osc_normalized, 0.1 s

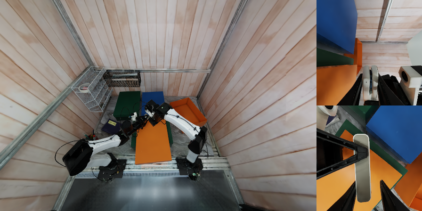R 260 -21 226, 26 23 -94, 68 -73 2, 50. L 298 34 223, 70 -71 -3, 2 -1 100, 27. Camera -118 -50 874, 64 -1 -77, -1 -100 0

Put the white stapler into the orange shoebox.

[0.000, 0.000, 0.000, 0.000, 0.000, 0.000, -0.10, 0.000, 0.000, 0.000, 0.000, 0.000, 0.000, 0.55]
